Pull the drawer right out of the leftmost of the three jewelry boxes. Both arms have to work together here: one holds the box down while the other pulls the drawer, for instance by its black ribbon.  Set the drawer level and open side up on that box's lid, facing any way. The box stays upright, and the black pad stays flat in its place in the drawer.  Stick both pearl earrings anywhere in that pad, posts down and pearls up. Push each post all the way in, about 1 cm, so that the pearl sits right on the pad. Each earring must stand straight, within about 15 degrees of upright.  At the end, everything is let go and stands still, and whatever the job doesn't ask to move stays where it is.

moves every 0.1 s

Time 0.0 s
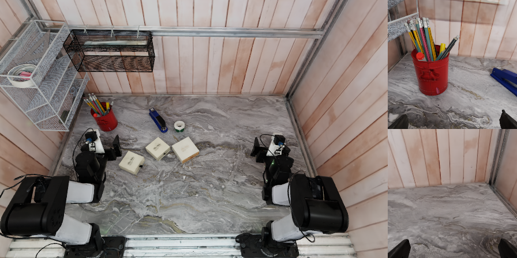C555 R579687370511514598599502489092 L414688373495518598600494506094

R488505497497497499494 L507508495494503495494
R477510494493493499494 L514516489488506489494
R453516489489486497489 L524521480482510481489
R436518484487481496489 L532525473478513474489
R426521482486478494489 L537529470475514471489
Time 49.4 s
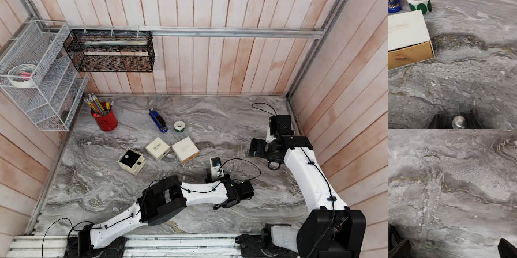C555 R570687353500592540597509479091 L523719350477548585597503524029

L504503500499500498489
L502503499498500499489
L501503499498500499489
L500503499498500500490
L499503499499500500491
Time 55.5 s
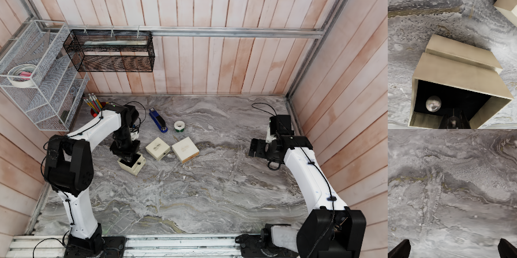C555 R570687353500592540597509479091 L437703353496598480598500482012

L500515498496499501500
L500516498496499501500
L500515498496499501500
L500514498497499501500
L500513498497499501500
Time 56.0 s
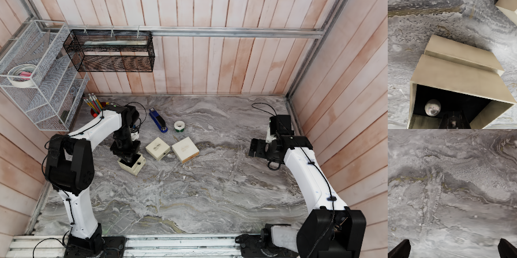C555 R570687353500592540597509479091 L437704353496598479598500482012

L500513498497499501500
L500513498497499501500
L500511498
L500509498
L500507498
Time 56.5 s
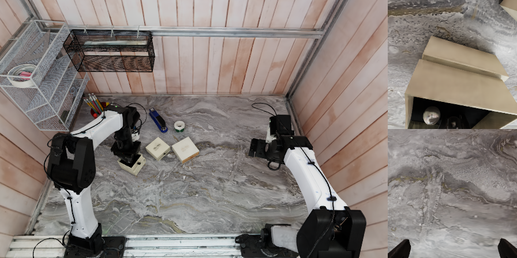C555 R570687353500592540597509479091 L437706353496597477599500483012

L500505498
L500504498
L500504498
L500502499500500500507
L499499500
L500498500501500500514
L500497501501500500508
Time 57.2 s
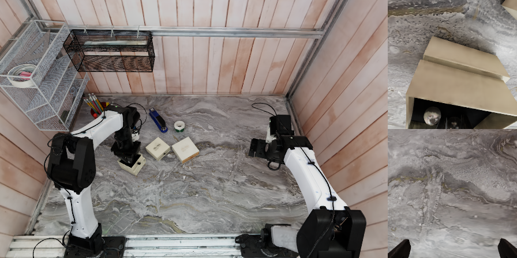C555 R570687353500592540597509479091 L437706353495597477599501483019

L500492501503500499500
L500487502505500499500
L500479502507500498500
L500472502510500498500
L500465502512500497500
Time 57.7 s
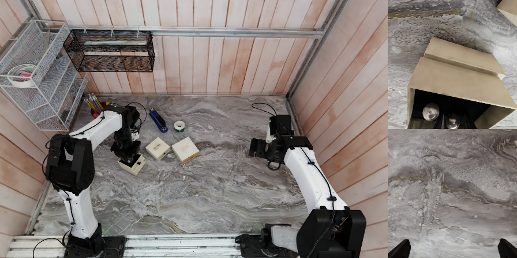C555 R570687353500592540597509479091 L437704354496598481599501483022

L500460501513500497500
L499459501514499497500
L498461501514499497500
L487461501518496498500
L476460502522492498500
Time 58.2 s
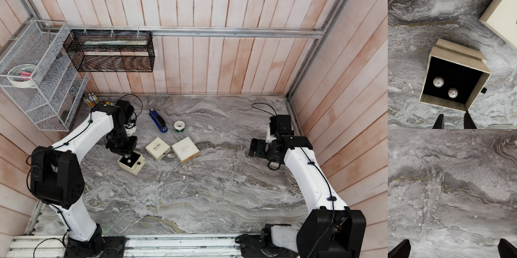C555 R570687353500592540597509479091 L436693355500600497599500484022

L460462498524487498500
L448465499526483498500
L449473496522483499500
L455479495518485500500
L469486496512490500540
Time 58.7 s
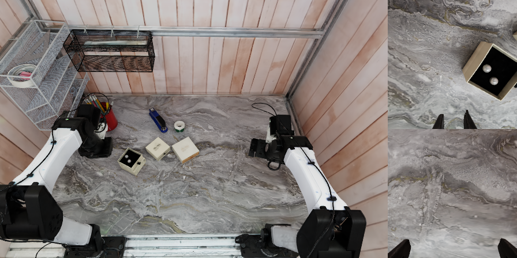C555 R570687353500592540597509479091 L418686351499598518600499506030

L478491495508493500540
L488492498506497500540
L494491500506499500532
L498488502506500500524
L499487502506501500509
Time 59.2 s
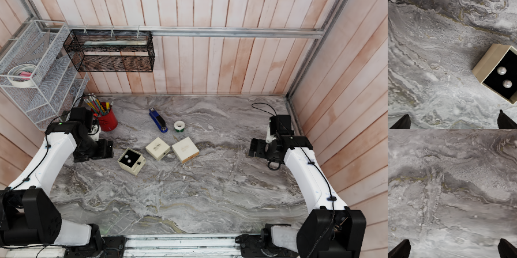C555 R570687353500592540597509479091 L414687350498598520599499512089

L499487501506501500500
L499487501506501500500
L499489501505501500500
L499494500
hold
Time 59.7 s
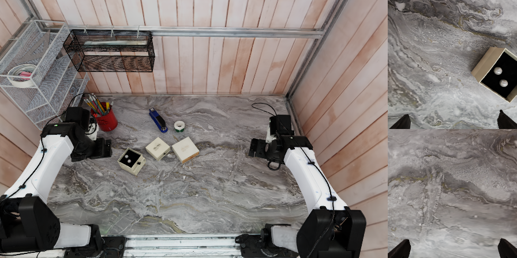C555 R570687353500592540597509479091 L413684350498597525599499511089

hold
hold
hold
hold
hold
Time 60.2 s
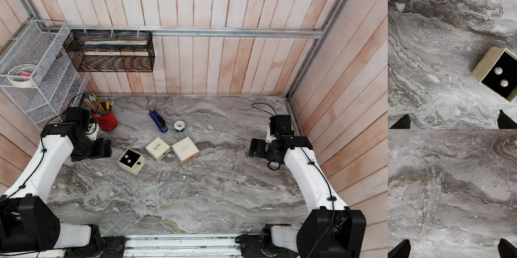C555 R570687353500592540597509479091 L413684350498597525599499511089

hold
hold
hold
hold
hold
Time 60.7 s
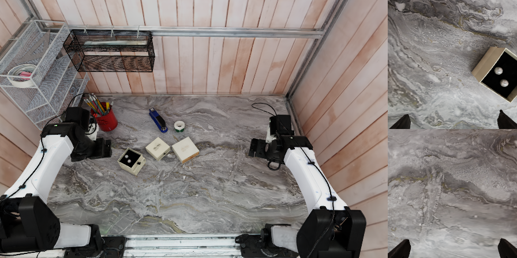C555 R570687353500592540597509479091 L413684350498597525599499511089

hold
hold
hold
hold
hold
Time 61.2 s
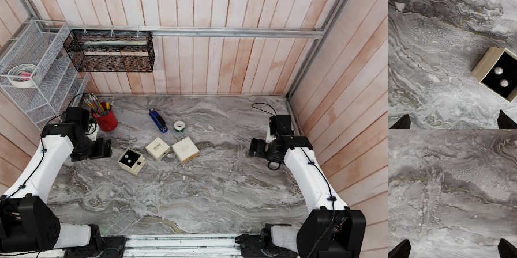C555 R570687353500592540597509479091 L413684350498597525599499511089

done
